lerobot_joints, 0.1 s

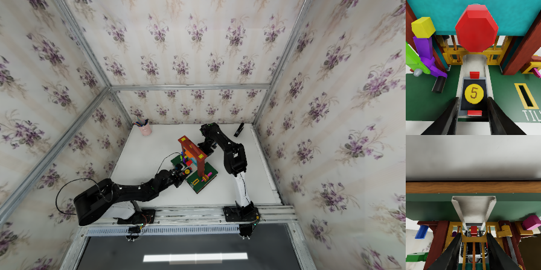R joints 24 128 114 -87 -27 72, 327 -69 111, -32 37 -87, -76 -65 0, 35. L joints -49 79 15 38 0 0, 231 43 77, 60 -67 -44, -75 -66 0, 40. Camera -128 -71 883, 65 -1 -76, -2 -100 0
{"right_j1.pos": 24.1, "right_j2.pos": 128.1, "right_j3.pos": 114.4, "right_j4.pos": -86.6, "right_j5.pos": -27.4, "right_j6.pos": 71.6, "right_grip.pos": 42, "left_j1.pos": -49.0, "left_j2.pos": 79.1, "left_j3.pos": 15.1, "left_j4.pos": 38.4, "left_j5.pos": -0.3, "left_j6.pos": -0.3, "left_grip.pos": 48}

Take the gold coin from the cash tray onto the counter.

{"right_j1.pos": 24.1, "right_j2.pos": 128.1, "right_j3.pos": 114.4, "right_j4.pos": -86.5, "right_j5.pos": -27.4, "right_j6.pos": 71.6, "right_grip.pos": 43, "left_j1.pos": -48.7, "left_j2.pos": 81.0, "left_j3.pos": 16.0, "left_j4.pos": 40.0, "left_j5.pos": 0.4, "left_j6.pos": -0.1, "left_grip.pos": 49}
